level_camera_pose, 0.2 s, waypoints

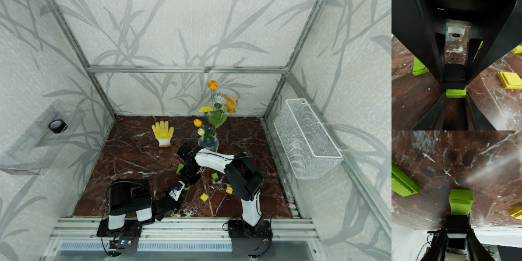R -54 835 320, -31 92 -24, 80 11 -59, 31. L -67 874 299, 55 41 72, 79 0 -61, 31. Camera 886, 0 77 64, 100 0 0
R487709330469592476580511441031 L483718325555541572579500439031

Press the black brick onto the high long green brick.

R487709329470593477580512441018 L483719325555542572579501439019
